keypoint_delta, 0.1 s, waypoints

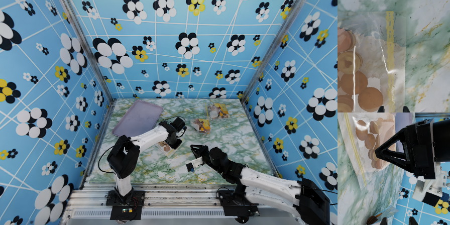R 133 735 342, -59 38 71, -26 -92 28, 22. L 31 805 399, 17 97 16, 71 -1 -70, 19. Camera 886, 0 77 63, 100 1 0

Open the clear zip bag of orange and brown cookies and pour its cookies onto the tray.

R499499501499496500502505498 L501501499504500497497500504
